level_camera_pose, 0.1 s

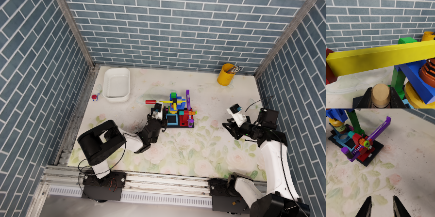R 324 729 352, -45 67 59, 79 0 61, 31. L 10 769 454, 26 13 96, 97 -3 -25, 26. Camera 911, 2 86 51, 100 -2 0
R581682338455567559579500561031 L503692363526513596597497475026

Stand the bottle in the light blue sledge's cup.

L503693363525515596597498475015
